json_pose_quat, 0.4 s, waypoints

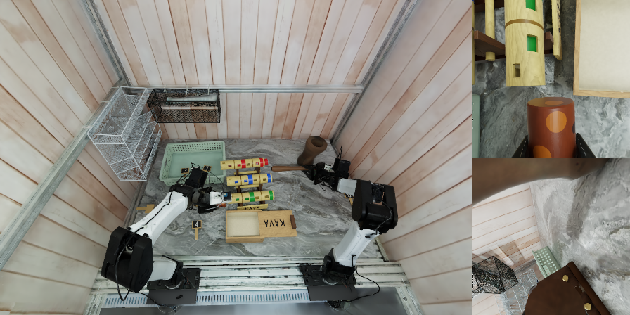R 459 -299 102, 69 60 -41, -51 0 -86, 22. L 267 142 117, 22 -46 -86, -97 -5 -22, 35. Camera -118 62 904, 63 -1 -77, -2 -100 0
{"right": {"position": [0.459, -0.299, 0.102], "rotation": [0.525, -0.693, 0.473, -0.140], "gripper": 0.022}, "left": {"position": [0.267, 0.142, 0.117], "rotation": [0.088, 0.679, -0.684, 0.251], "gripper": 0.035}}

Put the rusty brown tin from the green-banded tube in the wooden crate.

{"right": {"position": [0.465, -0.304, 0.095], "rotation": [0.518, -0.683, 0.493, -0.147], "gripper": 0.010}, "left": {"position": [0.216, 0.115, 0.137], "rotation": [0.098, 0.691, -0.688, 0.199], "gripper": 0.023}}
